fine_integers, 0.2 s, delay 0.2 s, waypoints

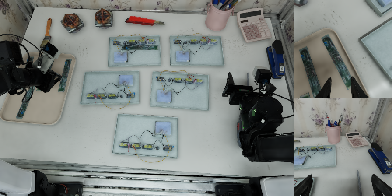R 351 -312 128, 98 -12 -14, -12 -99 2, 95. L 395 337 69, 53 -24 -81, -51 -85 -9, 30. Camera 5 -5 718, 42 1 -91, 0 -100 -1
35144,-31217,12764,23056,-1156,19931,9540,39499,33716,6887,28000,-8184,9274,2961

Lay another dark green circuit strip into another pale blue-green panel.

35146,-31216,12777,23052,-1158,19938,9540,36690,39495,7901,28823,-4763,9884,2964
